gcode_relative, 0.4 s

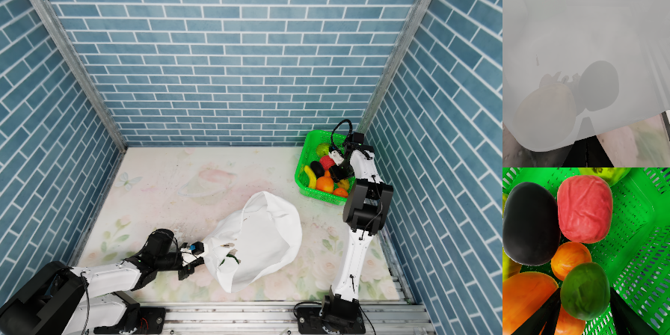R 521 -443 59, 31 -6 -95, 31 -94 16, 61. L 173 92 35, 21 -81 -55, -97 -23 -3, 0. Camera -115 -55 880, 64 -1 -77, 0 -100 1

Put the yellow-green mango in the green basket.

T1 G91 G1 X-40.3 Y45.2 Z67.6 A2.4 B3.1 C4.7 S67.4
T2 G91 G1 X3.8 Y-3.9 Z20.3 A0.5 B-0.1 C0.4 S0.0
